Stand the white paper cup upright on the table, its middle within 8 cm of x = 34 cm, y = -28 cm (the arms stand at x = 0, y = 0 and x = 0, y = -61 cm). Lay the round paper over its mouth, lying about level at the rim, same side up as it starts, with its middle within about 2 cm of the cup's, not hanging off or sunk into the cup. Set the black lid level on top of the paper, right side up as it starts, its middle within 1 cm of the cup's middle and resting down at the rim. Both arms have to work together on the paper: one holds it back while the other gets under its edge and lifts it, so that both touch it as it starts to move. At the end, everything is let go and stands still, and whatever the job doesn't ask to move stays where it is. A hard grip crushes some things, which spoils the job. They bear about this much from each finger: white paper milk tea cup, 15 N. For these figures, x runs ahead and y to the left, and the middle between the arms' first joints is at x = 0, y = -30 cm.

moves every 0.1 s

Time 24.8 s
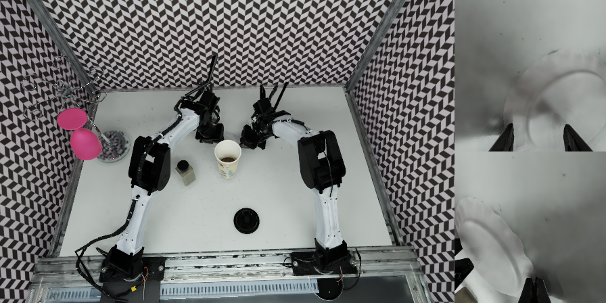C561 R512735386446584509583555485000 L492727390533594506592469478042

R497501499
R498501499
R498501499
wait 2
L502501499
L504501499
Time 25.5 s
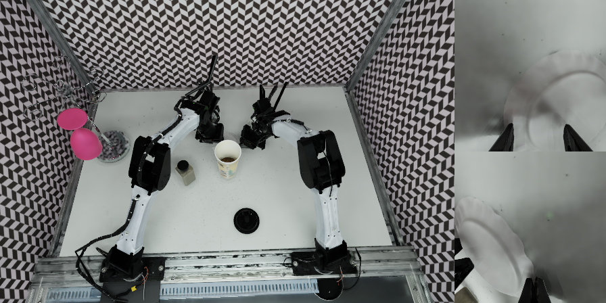C561 R512735386446584509583554486000 L491727390533594506593469478042

L506501499
L508502499
L508502499
L508502498
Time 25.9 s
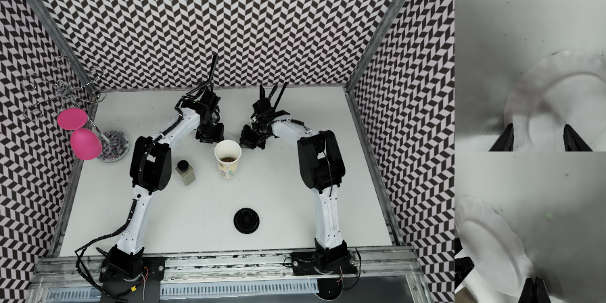C561 R512735386446584509583554486000 L491728390532595506593470480042

L508501498
L508501498
L508501498
L508501498
L507501499
L507501499
L507501498
L511500498
R499502499 L514499497
